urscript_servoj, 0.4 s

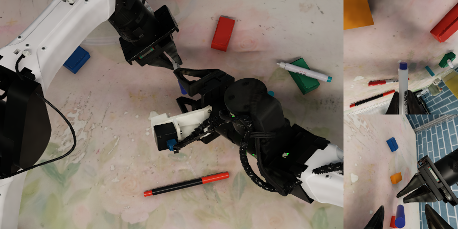R joints 45 87 38 24 -1 -70, 302 2 130, 63 65 -42, 53 5 85, 55. L joints -27 131 116 -70 32 -51, 372 18 88, -18 -50 -85, 42 -82 39, 10. Camera 4 -1 855, 33 3 -94, 0 -100 -3
servoj([0.7855, 1.5141, 0.6632, 0.4134, -0.0173, -1.2269]) # right
rq_move(98) # right
servoj([-0.4631, 2.2948, 2.0219, -1.2217, 0.5510, -0.8894]) # left
rq_move(226) # left

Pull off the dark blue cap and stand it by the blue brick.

servoj([0.7884, 1.5155, 0.6395, 0.4345, -0.0084, -1.2227]) # right
rq_move(218) # right
servoj([-0.4638, 2.2888, 2.0202, -1.2215, 0.5477, -0.8883]) # left
rq_move(255) # left
